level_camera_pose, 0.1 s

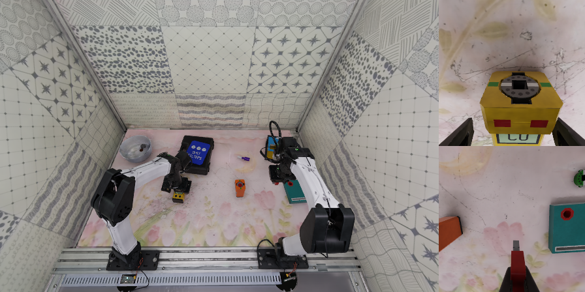R 263 728 396, 0 99 17, 100 0 0, 11. L -200 841 388, -2 100 -5, 99 1 -11, 85. Camera 878, 0 78 63, 100 -1 0
R566682349500599517600500500011 L450710347498600495599501489085

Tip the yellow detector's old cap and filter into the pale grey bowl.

R566682349500599517600500500000 L451713348498600495599502490084
